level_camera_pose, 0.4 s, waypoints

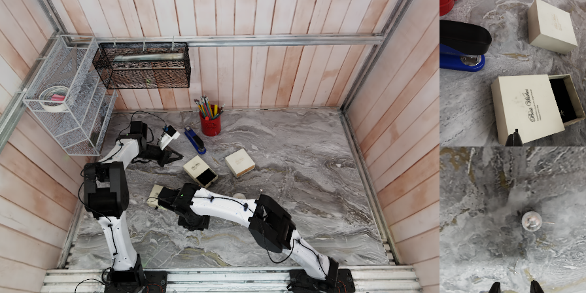R -102 934 284, 2 100 -1, 99 -2 -13, 25. L -181 884 543, 79 58 17, 48 -42 -77, 0. Camera 968, -2 83 56, 100 2 0
R474734321502600499599498487025 L455721386579558517548458423000

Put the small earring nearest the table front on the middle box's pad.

R474739321502600499599498487026
